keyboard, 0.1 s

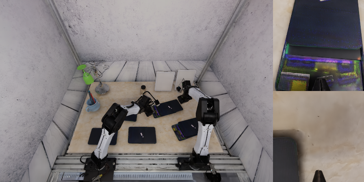R 405 854 605, 14 96 26, 93 -22 30, 0. L 131 872 515, 63 74 25, 37 0 -93, 0. Camera 891, -1 76 65, 100 1 0

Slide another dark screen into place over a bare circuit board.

R> a2 f4 s1 L> d1
